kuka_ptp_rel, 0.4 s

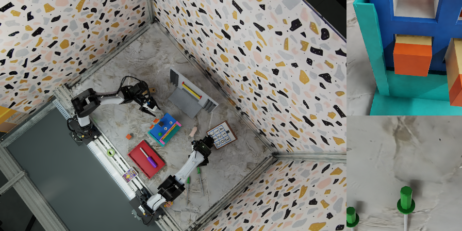R joints 8 125 103 -84 19 -50, 359 -313 77, -21 -36 -91, 87 -50 -1, 35. L joints -13 110 56 6 55 40, 374 81 86, 20 -88 -42, -97 -23 2, 45. Camera 289 -169 1508, 10 12 -99, 76 -65 0

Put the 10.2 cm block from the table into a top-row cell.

R: GRIP(36.1)
L: PTP_REL {A1 14.96, A2 -11.33, A3 -20.00, A4 13.85, A5 -5.97, A6 -7.33}
L: GRIP(45.6)
